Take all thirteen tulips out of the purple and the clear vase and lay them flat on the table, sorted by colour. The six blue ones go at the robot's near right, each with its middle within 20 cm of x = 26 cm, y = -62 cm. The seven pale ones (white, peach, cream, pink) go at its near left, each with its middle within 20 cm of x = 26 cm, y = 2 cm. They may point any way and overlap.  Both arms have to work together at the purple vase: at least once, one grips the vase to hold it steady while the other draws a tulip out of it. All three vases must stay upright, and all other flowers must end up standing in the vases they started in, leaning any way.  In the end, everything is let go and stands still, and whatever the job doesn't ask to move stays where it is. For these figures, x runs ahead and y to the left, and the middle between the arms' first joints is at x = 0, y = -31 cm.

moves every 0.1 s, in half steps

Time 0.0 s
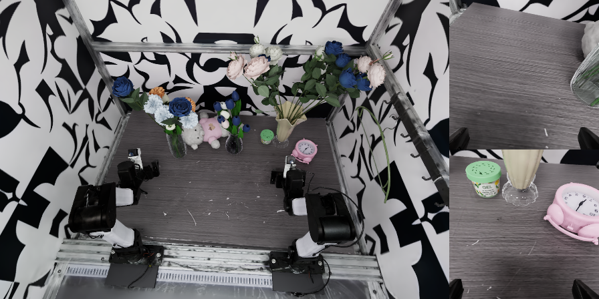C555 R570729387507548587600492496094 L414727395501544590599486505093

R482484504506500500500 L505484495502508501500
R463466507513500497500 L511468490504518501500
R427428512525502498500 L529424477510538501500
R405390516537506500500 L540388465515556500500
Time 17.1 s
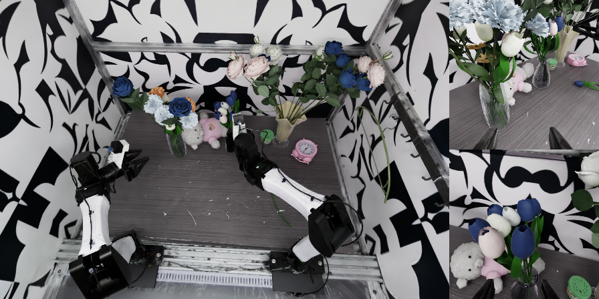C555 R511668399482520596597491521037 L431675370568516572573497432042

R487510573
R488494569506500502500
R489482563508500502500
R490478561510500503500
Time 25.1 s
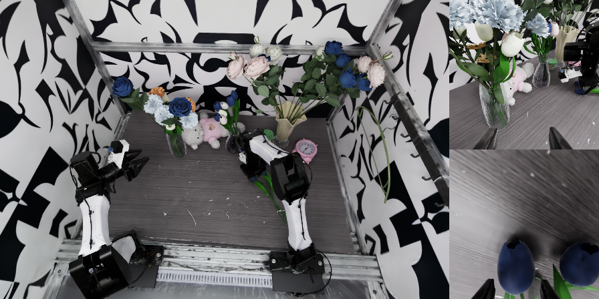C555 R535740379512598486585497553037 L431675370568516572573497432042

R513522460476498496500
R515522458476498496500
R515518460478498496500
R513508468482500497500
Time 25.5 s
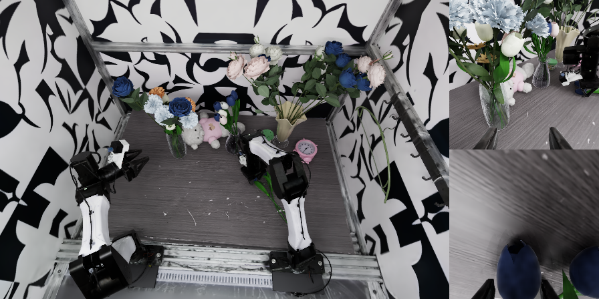C555 R536743376513597480584500554037 L431675370568516572573497432042

R508500479488500499500
R503496488494500498500
R501496496
hold
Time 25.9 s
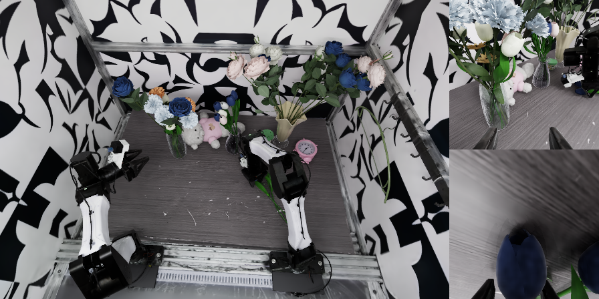C555 R537743374514596476584501554037 L431675370568516572573497432042

R497498503
R497498505
R498498506
R497498505
R497498505
R499498504
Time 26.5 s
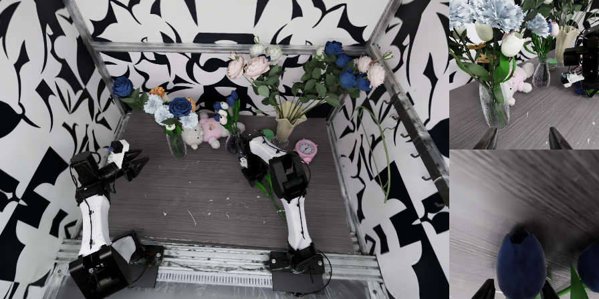C555 R537742374514596476584501554037 L431675370568516572573497432042

R501500504
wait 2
R497484503 L524504504497502510500
R497466505 L547510508495504519500
R492434514509502506500 L596518513491504541500
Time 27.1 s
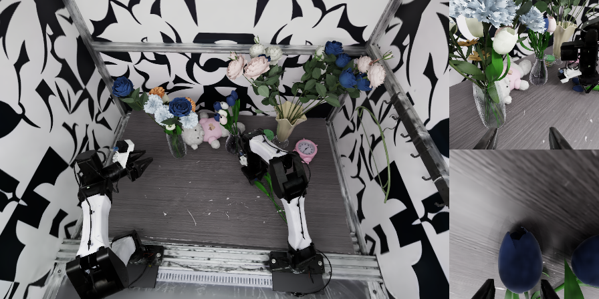C555 R536740376513596477584501554037 L437677370570521569571498429042

R491412520513504512500 L628520517492504560500
R485410533530506527500 L645522522492494577500
R477406550547510541500 L636530532492480585500
R473416570560512555500 L612532552486454575504
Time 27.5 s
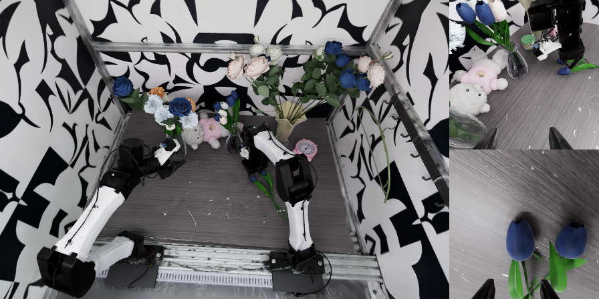C555 R534731379505599485585503552037 L465678369570542558558515420042

R467434586564510562500 L588528567485432564500
R461454601568504565508 L556510577490408539506
R454462612571498568508 L540490577497398520500
R451456615577488568540 L527478571504394499500
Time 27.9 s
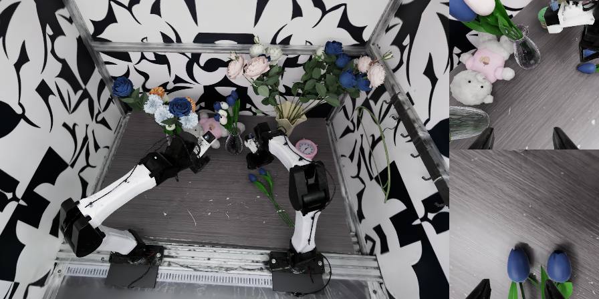C555 R532726390475596514586516548054 L486682378535563570574527438049

R452440620582482567540 L524470566512394487500
R452424618589474563530 L522470558521398476500
R455414614594468560511 L524470552527402470500
R458406603600460551505 L523470545534410466500
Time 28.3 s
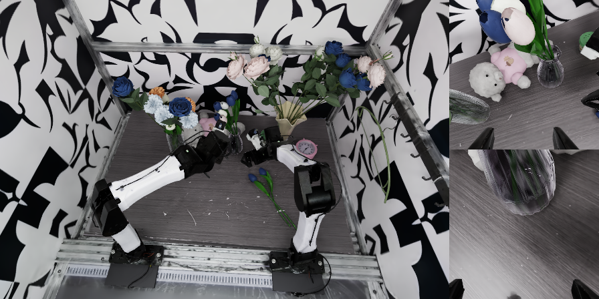C555 R529725402449578537577522559093 L495678387507555583595521478049

R462400596604456544500 L524466542541414463500
R467404578594460535500 L525466538546418460500
R472420561580466525500 L526464534552422458500
R478442536556476517500 L524468527557428457500
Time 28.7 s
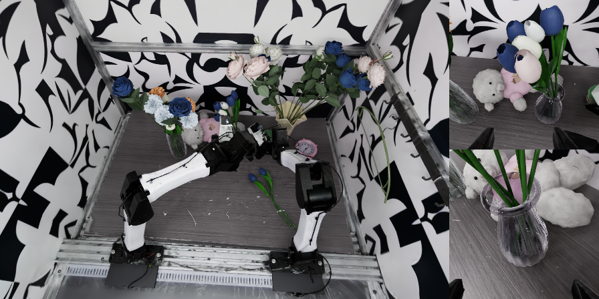C555 R526717412432552551565509576093 L503674394484539591599501517049

R485456519539482510500 L522470520559434458500
R489464510527488507500 L513474512551446464500
R495472505519492505500 L508476508544456472500
R497478503515494504500 L496484499531468485500
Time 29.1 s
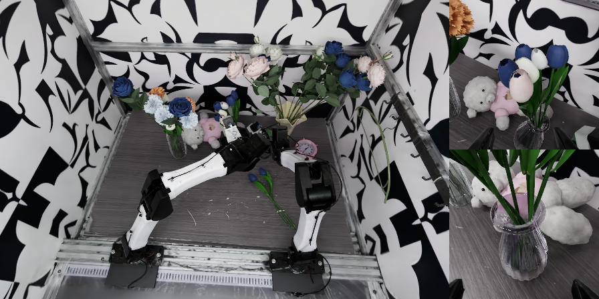C555 R525714413428546552561505579093 L507671397468523592590476537049

R499482504514496504500 L493490496520480495500
R499484504512498503500 L494496492510488503500
R499486504510498503500 L496500491507492506500
R499488504508500502500 L500502492504494507500
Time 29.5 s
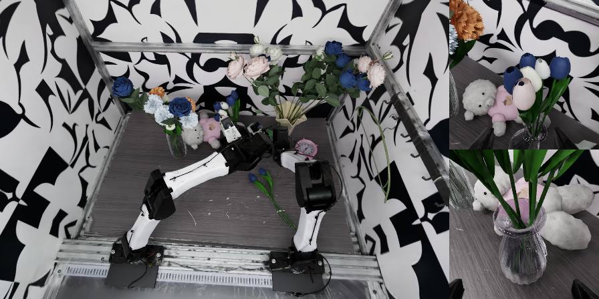C555 R525713413427543553559502580093 L506669397464519591587471540049

R499490502 L500504492504494507500
R500496500 L502506494502496507500
L503508497500498506500
R502496501 L500504500
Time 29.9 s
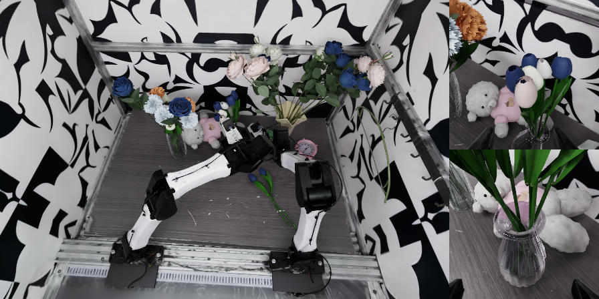C555 R525712413427541554559501581093 L506670396462517591587473542049

hold
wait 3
R489504510
R478510519
R457522536
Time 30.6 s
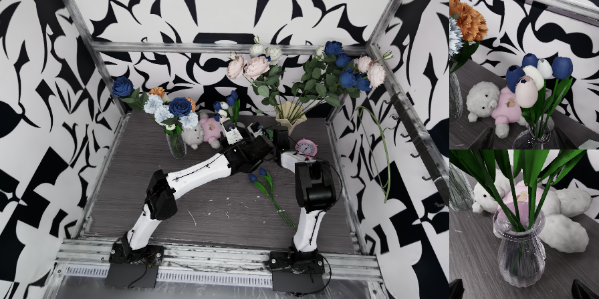C555 R524712414427541554560501580093 L506670396462517591587473542049

R443534553
R433540559
R436540555
R452530549
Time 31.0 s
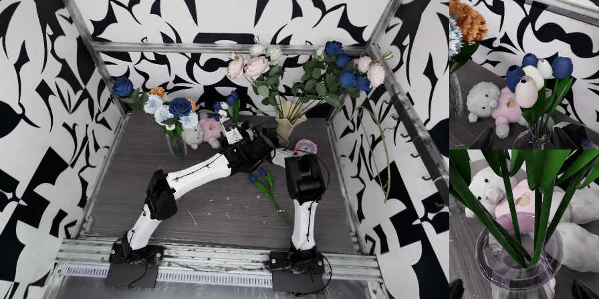C555 R515718420426542552558501581093 L506670396462517591587474542049

R462520544
R477512531502504499495
R486508521501504498495
R492508514501502498492
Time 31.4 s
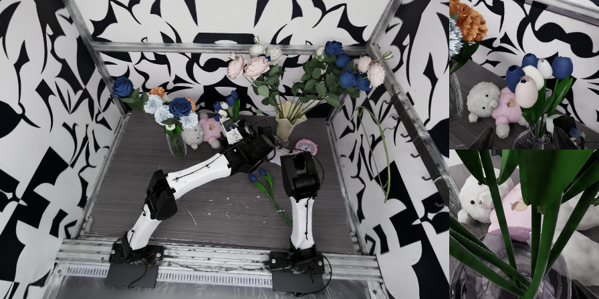C555 R512720424427542553559500581087 L506670396462517591587474542049

R493508513500502500492
R491510510500502500492
R491510510500502500492
R494510509500502500492
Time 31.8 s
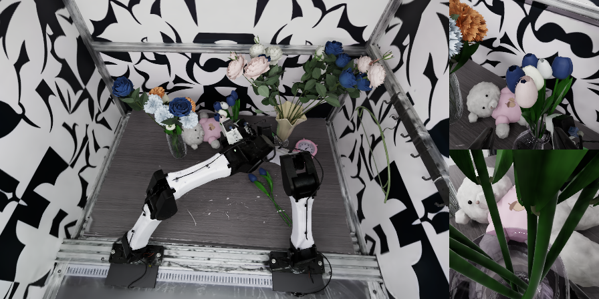C555 R511720425427542554560501580075 L506670396462517591587474542049

R494504507500500500492
R497500503500500500492
R499496502500500500492
R502498501500500500492
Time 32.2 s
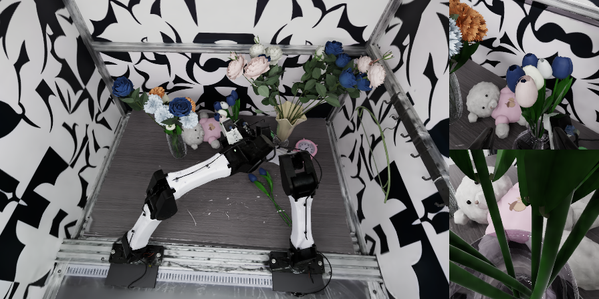C555 R510721425427542554560501580067 L506670396462517591587474542049

R502498501500500500495
R502498501500500500495
R502498501500500500506
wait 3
L498500506
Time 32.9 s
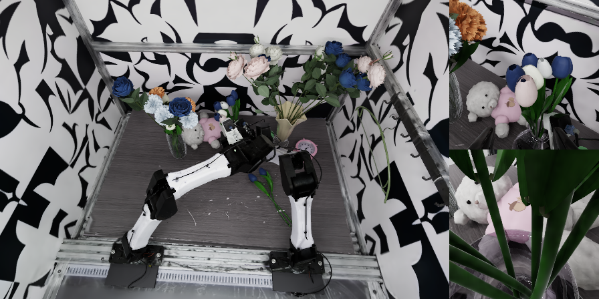C555 R510721425427542554560501580067 L506670397462517591587474542049

L496502514
L490508528
L487514542
L480518553
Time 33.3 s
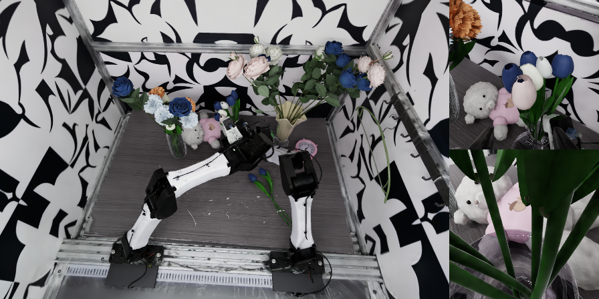C555 R510721425427542554560501580067 L505672401462517591587474542049

L479508555
L480502551
L483500549
L487500540
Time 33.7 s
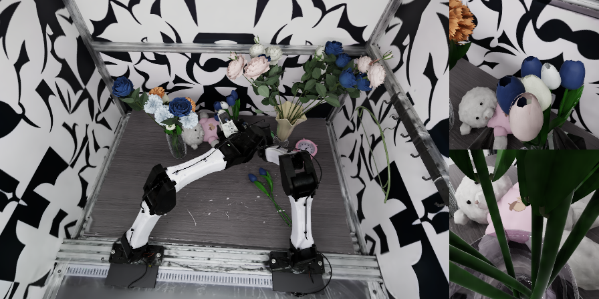C555 R510721425427542554560501580067 L502674409461517590587474542049

L490498530
L496500515
L500504506
L501504502
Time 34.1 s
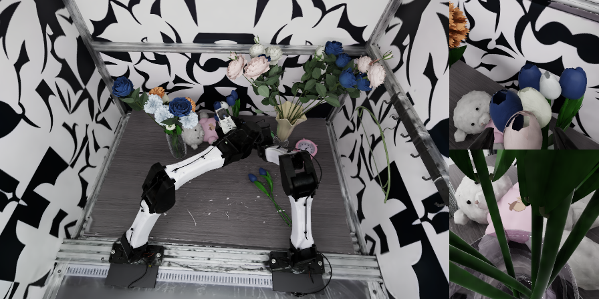C555 R510721425427542554560501580067 L501673412462517591587473542049

L500506500
L500506500
L498506499
L498504499
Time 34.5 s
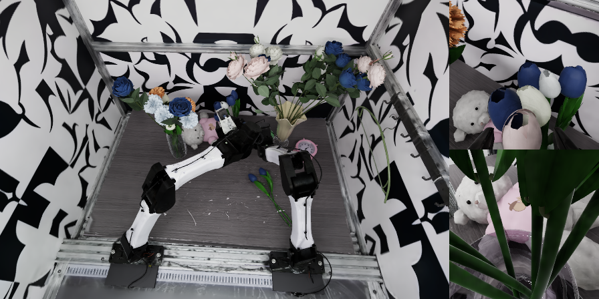C555 R510721425427542554560501580067 L501674412462517591587474541049

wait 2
L498494499
L498494499
L498496499
L498496499
L498496501
L498498501
L497498503
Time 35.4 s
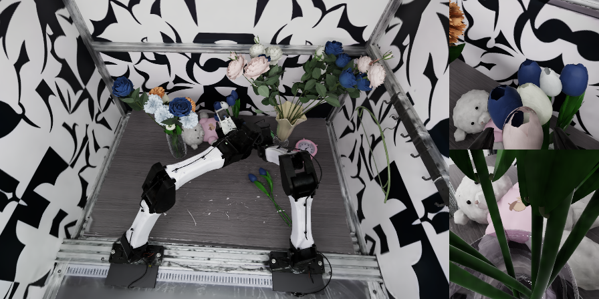C555 R510721425427542554560501580067 L501675412462517591587474541049

L497500503
L497500503501500498495
L499498502501500498495
L500498500501500498494
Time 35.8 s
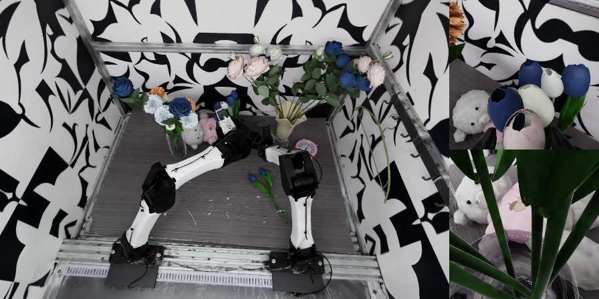C555 R510721425427542554560501580067 L501675413462517591587474541044

L500496500501500498494
L500496500501500498494
L500496500501500498494
L500496500501500498494
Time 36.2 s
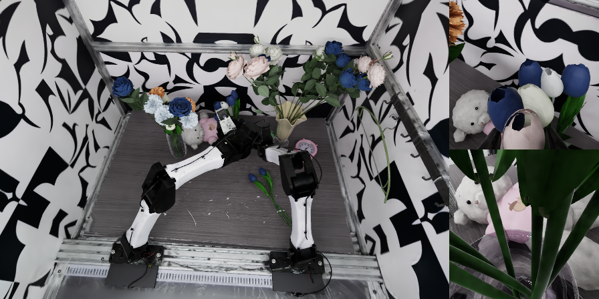C555 R510721425427542554560501580067 L501675413462517591587474541036

L500496500501500498494
L500496500501500498494
L500496500500500500494
L500496500500500500494
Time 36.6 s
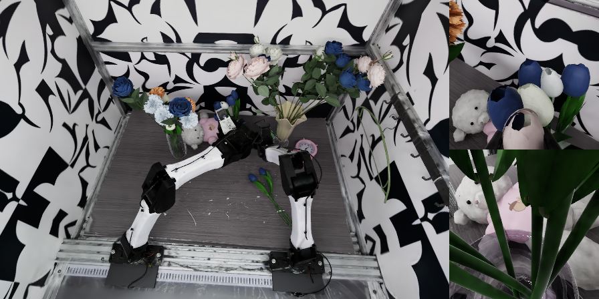C555 R510721425427542554560501580067 L501675413462518591587474541026

L500496500500500500494
L500496500500500500494
L500498500500500500494
L498498499502498501494
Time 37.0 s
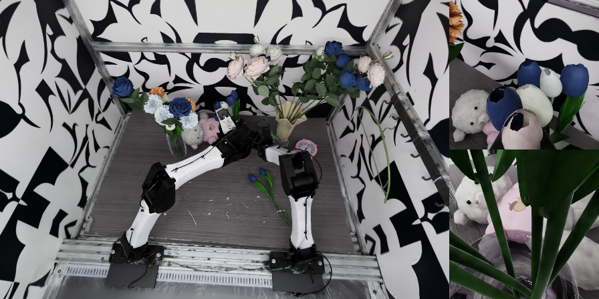C555 R510721425427542554560501580067 L501675413463518591587474541021

L498498499502498501495
L498498499502498501495
L497482497504504501507
L493464494505510503500
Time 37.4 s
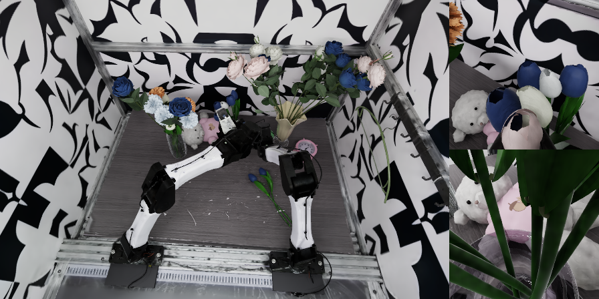C555 R510721425427542554560501580067 L501674413463517591588474540020

L489428487509524506500
L488396484510536511500
L488374482511542513500
L491364485513542514500
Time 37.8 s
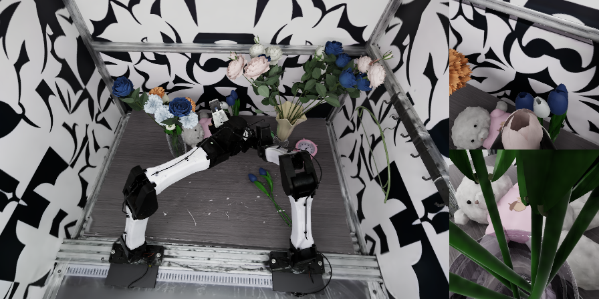C555 R510721425427542554559501580067 L497660410474513596592474529020

L498374485509534513500
L506392485504528516500
L511408474500520515500
L507416458496514514500
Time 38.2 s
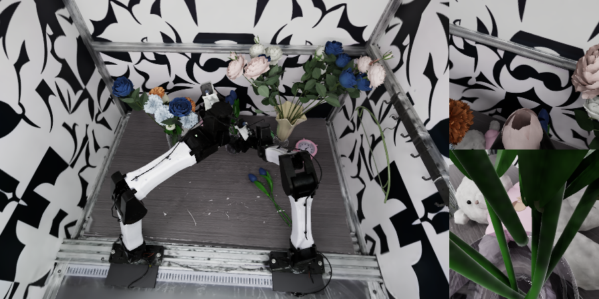C555 R510721425427542554559501580067 L493635406485506599595474516020

L504442453495510511500
L506462454493508511500
L513492468493506511500
L516510486493504511500
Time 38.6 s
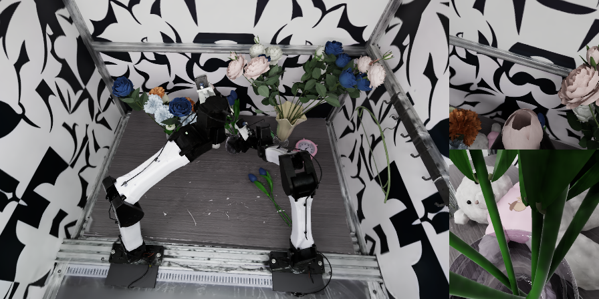C555 R510721425427542554559501580067 L492625400488506599596475514020

L518520496494504509500
L516520500496504507500
L516516500497504505500
L516514500499504504500
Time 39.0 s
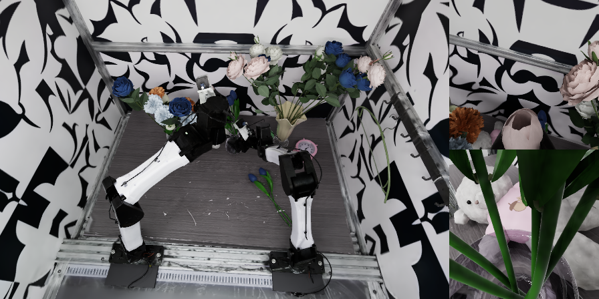C555 R510721425427542554559501580067 L492626400487507599596477514020

L516514500
L516514500
L512512501
L509510504
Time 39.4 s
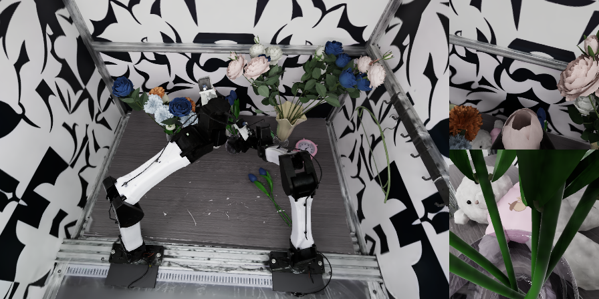C555 R510721425427542554559501580067 L493627399488508599597478513020

L507506504
L505504503
L503504503
L503506503
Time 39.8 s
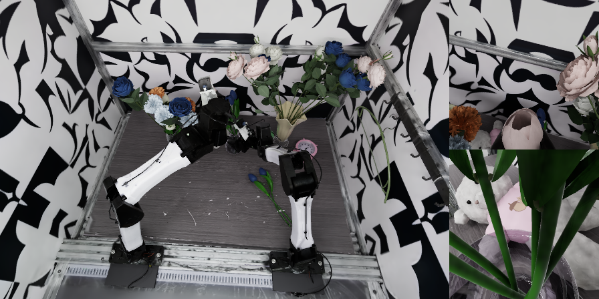C555 R510721425427542554559501580067 L493627399488507599597478513020

L501506502
L501504502
L501504502
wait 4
L501506488494508507490
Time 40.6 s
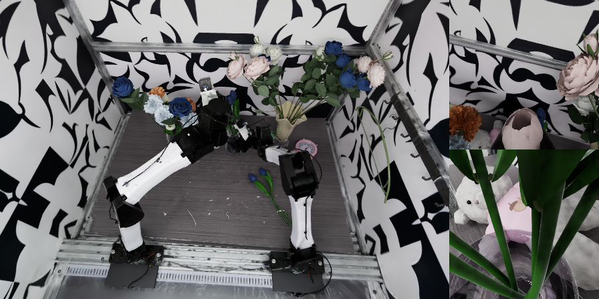C555 R510721425427542554559501580067 L494628400489508599597478513020

L503510472491516510490
L500522438480534520490
L493522403475550524490
L467520373469560517490
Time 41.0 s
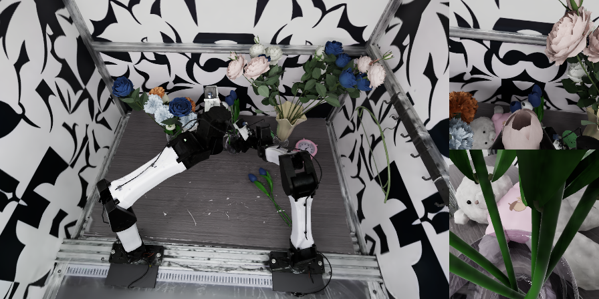C555 R510721425427542554559501580067 L496635392504519598599490497020

L445524362464564505490
L417546375457552491490
L405570390451540481490
L388592423447518474490
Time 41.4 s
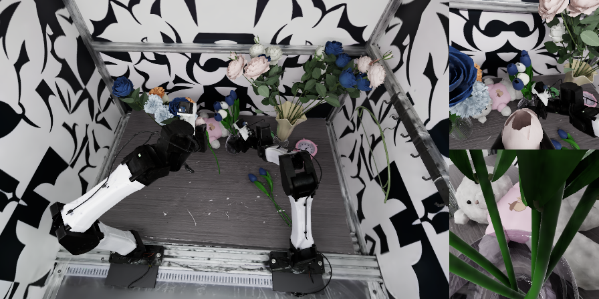C555 R510721425427542554559501580067 L485639375528533590596485476020

L376602447442498468490
L374606467441480466490
L378610478439470465490
L387618491435464471490
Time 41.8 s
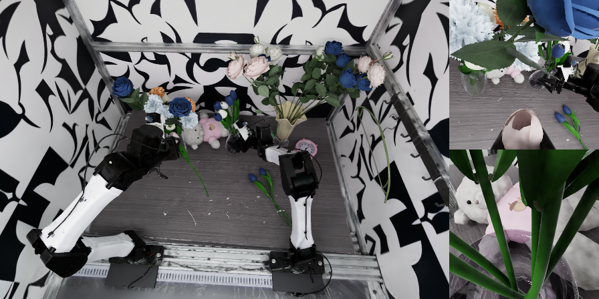C555 R510721425427542554559501580067 L460657372524556579594466496020

L395622497434462474490
L406628502431464478490
L410636505427464481490
L415640509424470484490
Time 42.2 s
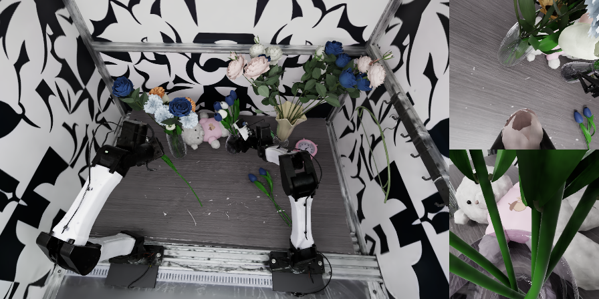C555 R510721425427542554559501580067 L443675375514576564588461526020

L419640508424474484490
L426638507425482485490
L429634510428488483490
L437626521431500488490
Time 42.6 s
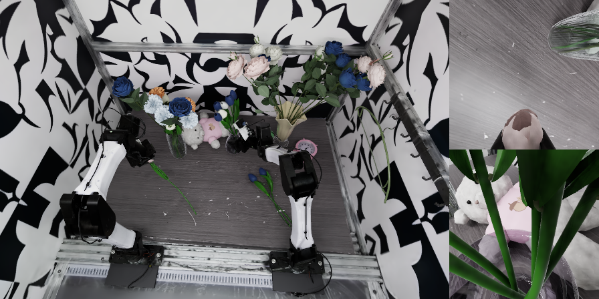C555 R510721425427542554559501580067 L428701380511595529579474555020

L444622531432508490490
L464614536436520498490
L476610535441526505490
L488598513455524507490
